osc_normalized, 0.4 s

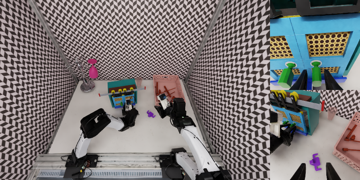R 296 -201 207, 70 51 -50, 58 -81 0, 36. L 390 20 86, 97 19 -17, 19 -98 -6, 28. Camera -119 -55 878, 64 1 -77, 0 -100 -1

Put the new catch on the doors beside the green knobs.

[0.000, 0.000, 0.000, 0.000, 0.000, 0.000, 0.23, -0.002, -0.001, 0.001, 0.000, 0.000, 0.000, 0.38]
